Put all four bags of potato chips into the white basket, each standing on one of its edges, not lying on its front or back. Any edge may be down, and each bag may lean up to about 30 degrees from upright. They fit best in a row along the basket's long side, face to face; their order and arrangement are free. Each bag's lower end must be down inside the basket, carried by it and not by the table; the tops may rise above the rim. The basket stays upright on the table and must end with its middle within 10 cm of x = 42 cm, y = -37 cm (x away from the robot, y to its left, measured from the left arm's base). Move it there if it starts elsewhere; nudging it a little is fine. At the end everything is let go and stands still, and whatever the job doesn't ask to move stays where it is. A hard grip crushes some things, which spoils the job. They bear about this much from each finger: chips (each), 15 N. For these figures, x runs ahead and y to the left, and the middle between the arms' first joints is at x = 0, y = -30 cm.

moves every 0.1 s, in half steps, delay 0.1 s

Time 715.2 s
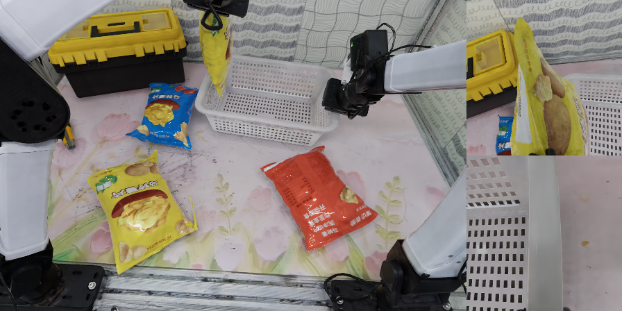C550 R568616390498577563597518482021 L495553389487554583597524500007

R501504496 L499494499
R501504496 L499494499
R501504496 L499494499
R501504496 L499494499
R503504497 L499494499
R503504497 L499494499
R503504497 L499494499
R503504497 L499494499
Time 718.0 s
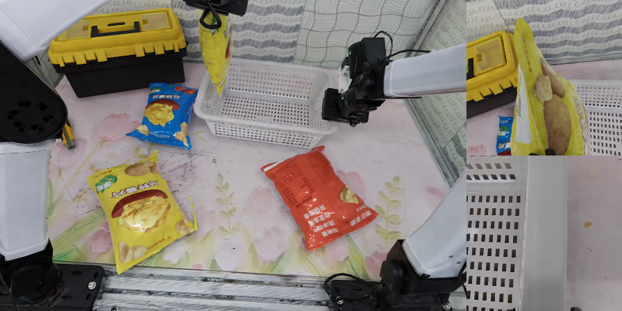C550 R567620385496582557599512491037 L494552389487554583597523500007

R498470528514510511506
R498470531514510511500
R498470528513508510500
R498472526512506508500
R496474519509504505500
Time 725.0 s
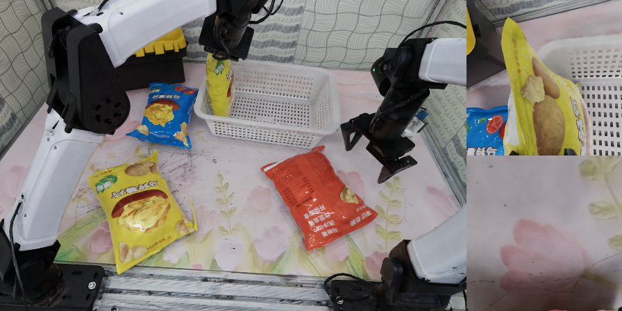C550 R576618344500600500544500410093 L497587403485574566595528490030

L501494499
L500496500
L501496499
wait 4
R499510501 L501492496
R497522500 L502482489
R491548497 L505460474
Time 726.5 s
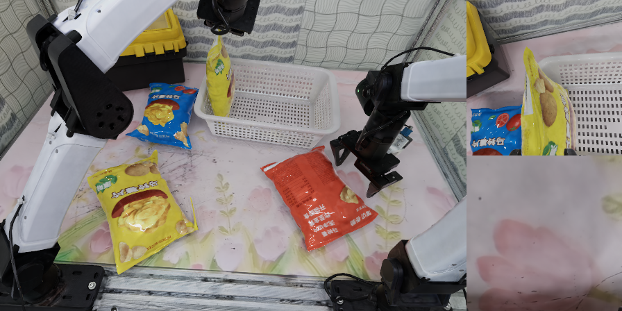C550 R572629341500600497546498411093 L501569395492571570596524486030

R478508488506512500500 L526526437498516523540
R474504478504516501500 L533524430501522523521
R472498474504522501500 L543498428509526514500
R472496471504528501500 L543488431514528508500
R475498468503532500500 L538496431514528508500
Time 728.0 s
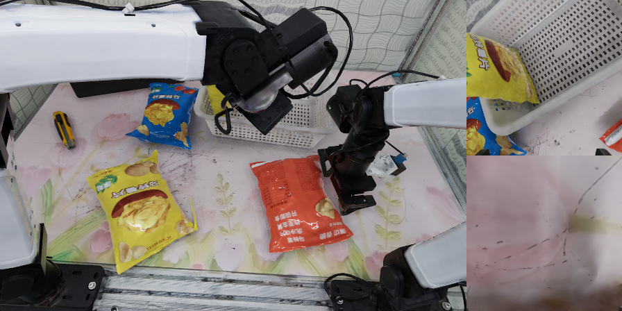C550 R561629332500600501513501401093 L514583352509568573570547447070

R514470485497510500500 L521514448516520501500
R521456489499508501500 L518524434516524504500
R521438498501504501500 L523526423516530504500
R521430498 L523526426517530502500
R518426492 L519526430516528501500
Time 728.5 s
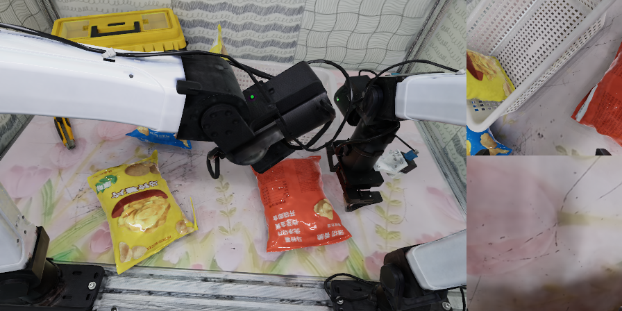C550 R562623332500600502507502400093 L517588338521565573558552438070

R520438491501488499500 L519526430516528501500
R522452491504480498500 L521526429517528499500
R522464494506476497500 L519526430517528499500
R523470502511472497500 L518526429516528498500
R523472511515468495500 L518526429516528498500
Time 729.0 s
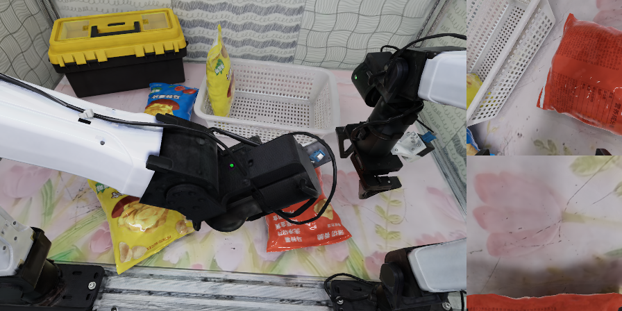C550 R566613333500600505514505401093 L518596322534561572542558430070

R523474513518466495500 L516524430516528498500
R522476518521464495500 L515526429516528498500
R520476522523462496500 L513528427516530498500
R519478523524464495500 L512526429514528497500
R516480524523464496500 L511524433514526497500
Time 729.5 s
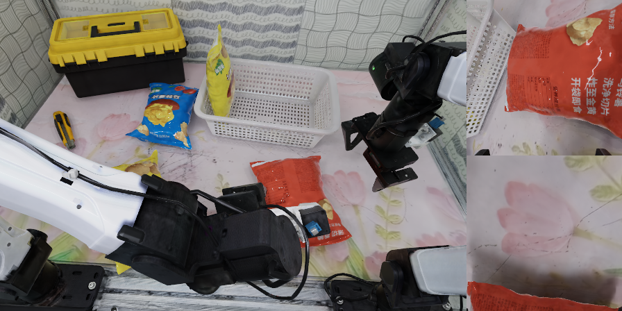C550 R569609335500599514532513406093 L519604306548557566524564427070

R513484521521468498500 L512518443513522495500
R512486519518472498500 L511514453510518495500
R506490517517474499500 L509512462508514497500
R502492513514478500500 L508512469508512497500
R500494511513482501500 L505512477507508498500
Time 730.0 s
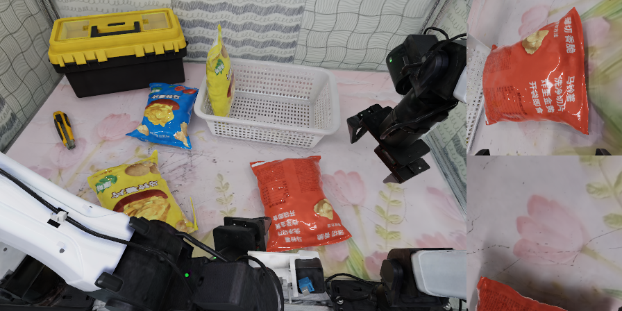C550 R572606337500598522547519414093 L520607295559554561513567427070

R502494510513482501500 L504514481506506500500
R503494511514482502500 L504514484506504500500
R505492513514480502500 L502516483506506500500
R503492514516478501500 L501520482507506501500
R502490516516478501500 L501522482506506503500
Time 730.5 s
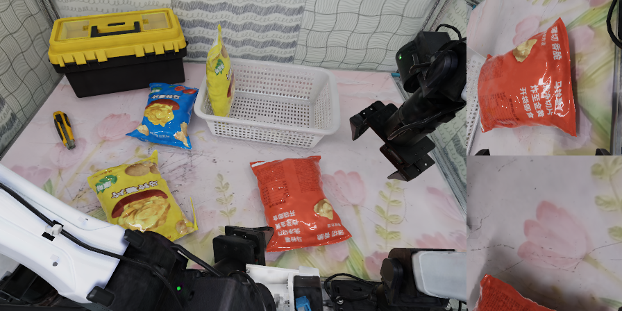C550 R574604339499596526555523419093 L520608292563552558510568428070

R500492514516480501500 L501518484506504503500
R498494511514486502500 L501518490
R496496510511490502500 L500520494
R496498507509492503500 L500520497
R496498507509494503500 L500520497
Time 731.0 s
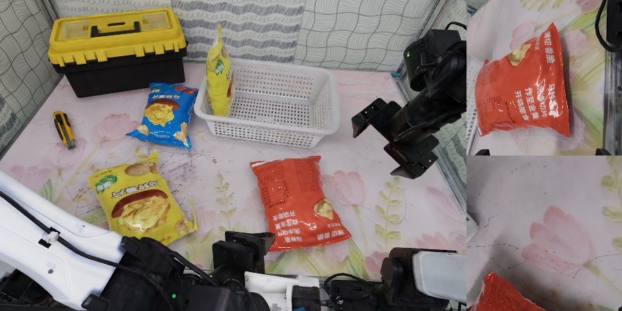C550 R574603340498595530561525425093 L521608290565551557509569428070

R496498507507496504500 L499520499504498504500
R497498506507498504500 L499520499504498504500
R497498506 L499518499
L499512499
L500504500
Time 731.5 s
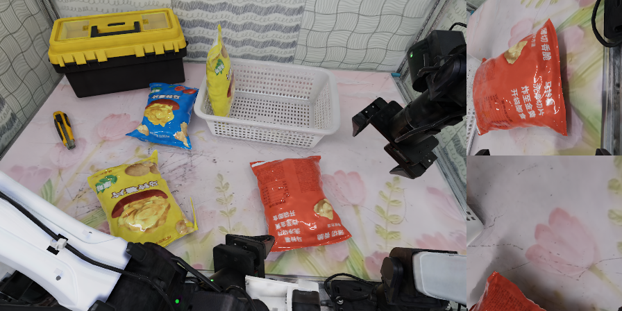C550 R574603340496594533562528427093 L520610289564551558508570429070

hold
hold
R507494507508486497500
R513484515515472495500
R519478521522462494500
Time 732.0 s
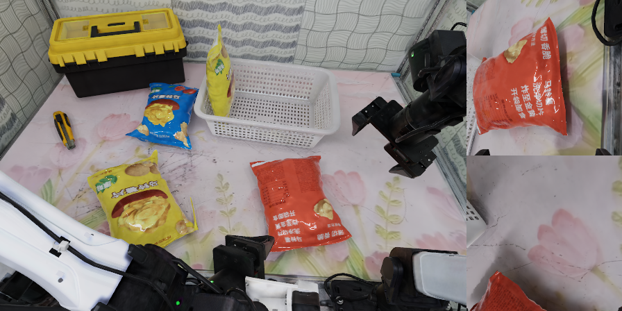C550 R574603341495594535564530429093 L520610289563551558508571430070

R516472526527454492500
R512472528529448492500
R508472529529446492500
R506474528531446491500
R504472528532444492500
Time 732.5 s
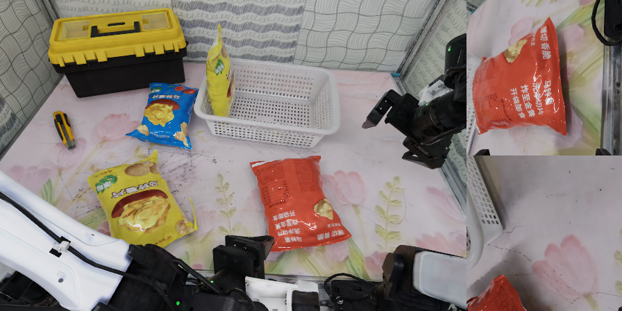C550 R579598345489588547580536451093 L520610289563551558508571430070

R502472530534444491500
R502470530534444491500
R499470530535444492500
R501470531535444492500
R500468533535444492500
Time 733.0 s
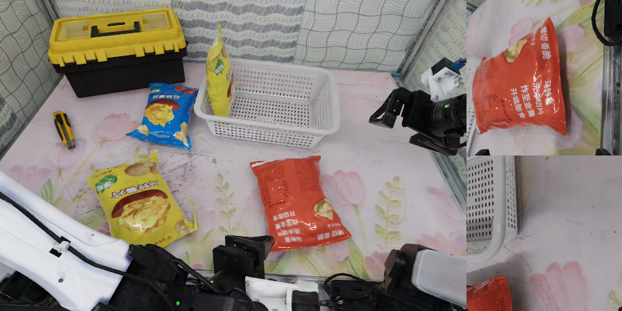C550 R583595348478579557591537483093 L520610289563551558509570430070

R500466533538444492500
R500460533541444492500
R501456534542444490500
R500456533542444490500
R498458531544446492500
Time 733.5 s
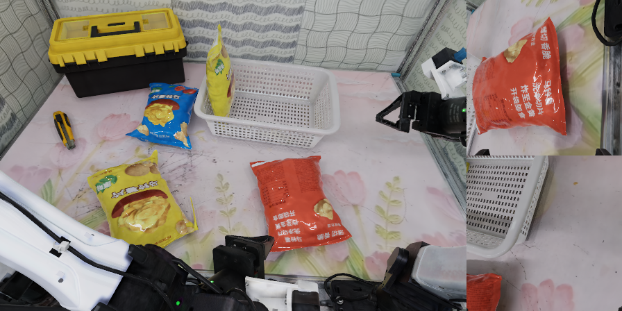C550 R585592352464570562593532517093 L520610289563551558509570430070

R495462526542446493500
R492466523541448495500
R491466521539448496500
R489468520538452497500
R489472514531462499500
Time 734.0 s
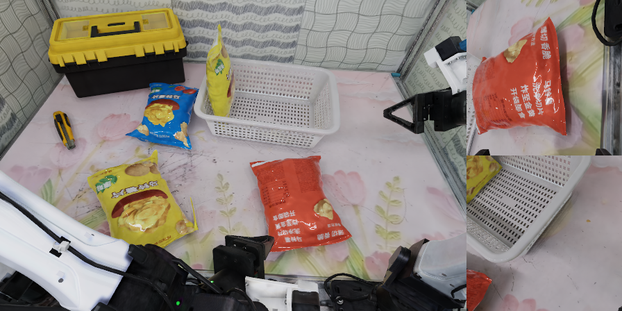C550 R587589357450559564585519549093 L520610289563551558509570430070

R488474513530464501500
R489474512530464501500
R492476512526470502500
R490478507521474504500
R487478505519478504500
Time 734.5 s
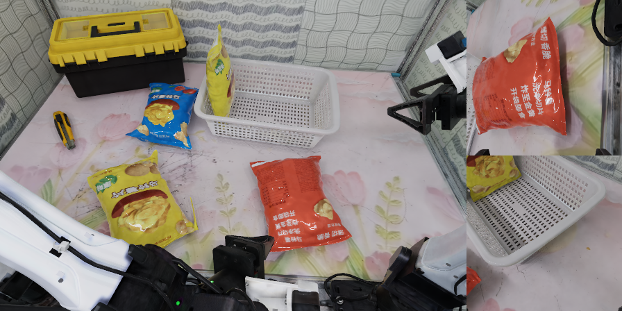C550 R588587360440551562573504568093 L520610289563551558509570430070

R489480503513484507500
R490484502507490510500
R492486500503496511500
R493486502500498511500
R496488502500500511500
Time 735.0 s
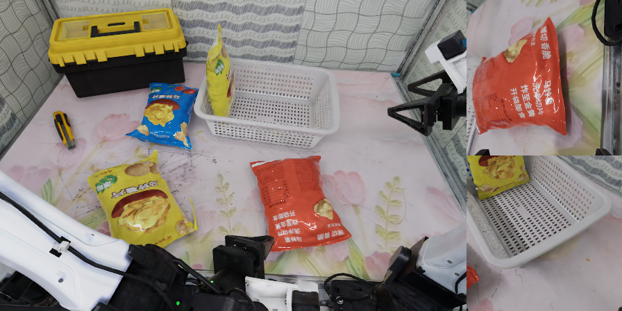C550 R587586360436548560568498573093 L520610289563551558508570430070

R496488502500500511500
R496490502499500510500
R496492502499500507500
R497496500
hold
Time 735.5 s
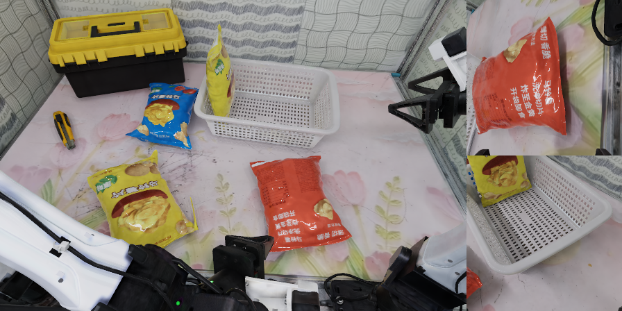C550 R586585360434545560568500574093 L520610290563551558508571430070

hold
hold
hold
L519512512508504500500
L538522524520506499500
L558532538530510498500
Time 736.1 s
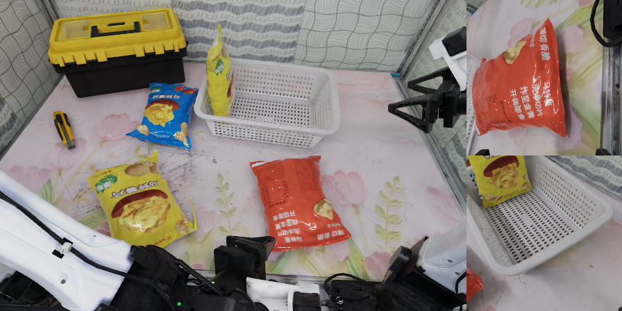C550 R586584360434545560568501574093 L522611289564550558507572431070

L567532549535512495500
L558516544532510492500
L559510542534512491500
L565508539535514489500
L555504535529512489500
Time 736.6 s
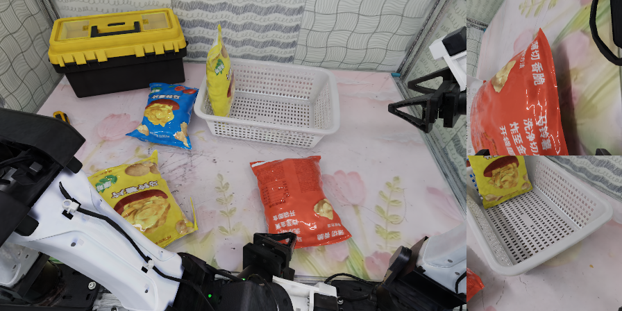C550 R586584360434545560568501574093 L532621297566540563502584445070

L540504527519508488500
L529498519511506486500
L523496513505504486500
L513500515503502491500
L509494522501502493500
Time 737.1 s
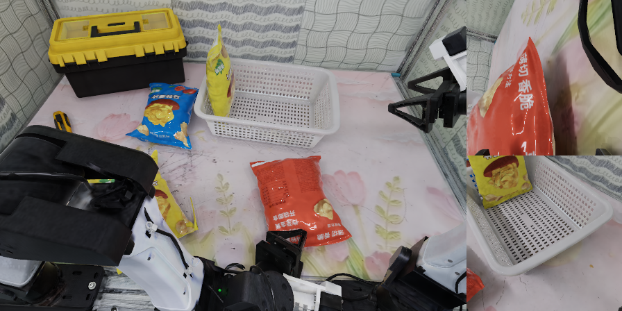C550 R586584360434545560568501574093 L538626301569533564501589454070

L508494532501502493500
L508496541
L507496542
L507496537
L507496531
